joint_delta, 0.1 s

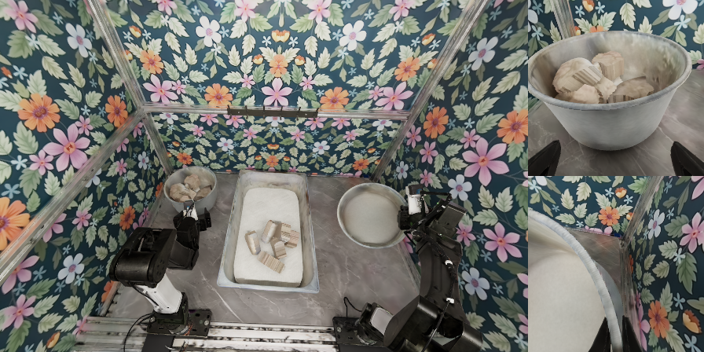R joints -35 65 53 -18 -22 -28, 332 -459 254, 86 -15 -49, -3 -97 24, 8. L joints 0 94 16 64 -16 -1, 376 344 105, 93 25 -26, 24 -97 -5, 92. Camera -118 34 865, 69 2 -72, 4 -100 1

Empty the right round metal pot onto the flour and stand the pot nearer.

R500542509405501589492
